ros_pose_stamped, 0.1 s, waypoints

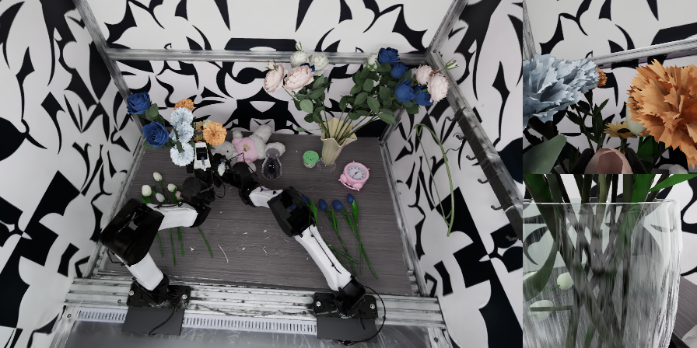R 475 216 97, 41 91 -1, 91 -40 4, 81. L 426 194 294, 93 21 29, 26 -95 -14, 21. Camera -164 -40 997, 56 3 -83, 5 -100 0
right_pose: {position: {x: 0.4751, y: 0.2164, z: 0.0973}, orientation: {x: -0.588, y: -0.398, z: -0.597, w: 0.373}}
right_gripper: {position: 0.0806}
left_pose: {position: {x: 0.4263, y: 0.1937, z: 0.2945}, orientation: {x: -0.594, y: -0.023, z: -0.790, w: 0.149}}
left_gripper: {position: 0.0211}

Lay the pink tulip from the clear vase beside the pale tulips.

right_pose: {position: {x: 0.4785, y: 0.2147, z: 0.0955}, orientation: {x: -0.599, y: -0.385, z: -0.593, w: 0.376}}
right_gripper: {position: 0.0700}
left_pose: {position: {x: 0.4090, y: 0.1652, z: 0.3298}, orientation: {x: -0.554, y: 0.070, z: -0.821, w: 0.122}}
left_gripper: {position: 0.0176}
